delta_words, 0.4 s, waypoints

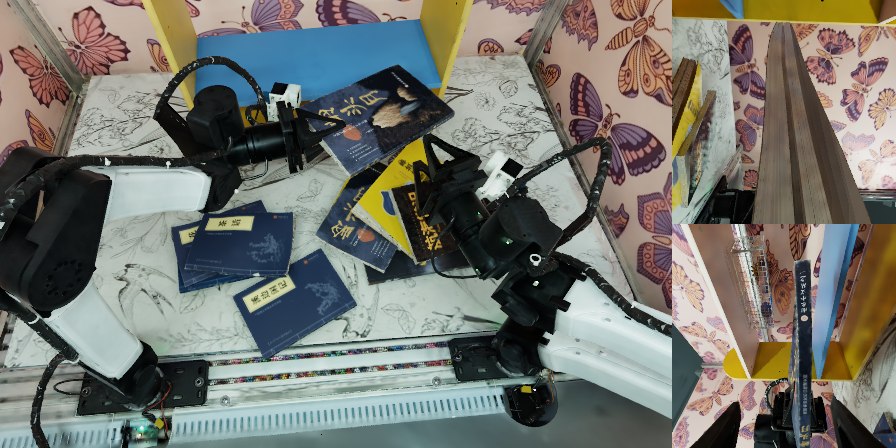R 131 473 379, -41 -6 91, -5 100 4, 65. L 2 489 445, 97 1 25, 1 -100 2, 13. Camera 710, 0 87 49, 100 0 0

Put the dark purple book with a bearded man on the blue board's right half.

R down 17 tipnear 3 tipright 3 open 1 L down 3 away 1 tipaway 0 close 13
